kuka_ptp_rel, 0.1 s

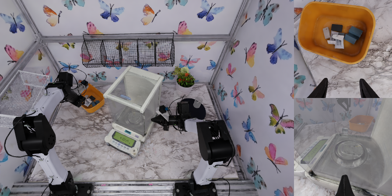R joints 7 100 45 11 -66 -39, 335 -107 127, 18 94 -28, 98 -20 -3, 0. L joints 4 109 95 -51 1 34, 456 336 158, 42 2 -91, -46 -86 -23, 53. Camera -122 -69 885, 63 0 -77, -1 -100 0

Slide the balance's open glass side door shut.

R: PTP_REL {A1 -0.15, A2 -0.49, A3 -0.56, A4 -0.48, A5 -0.12, A6 -0.62}
L: GRIP(53.6)
